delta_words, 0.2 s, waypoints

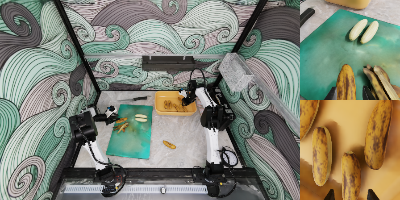R 301 825 657, -20 97 16, 83 8 55, 39. L -250 811 514, 79 50 34, 40 0 -92, 30. Camera 892, 0 76 65, 100 0 0

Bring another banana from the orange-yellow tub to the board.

R down 1 away 1 tipaway 0 open 1 L open 1
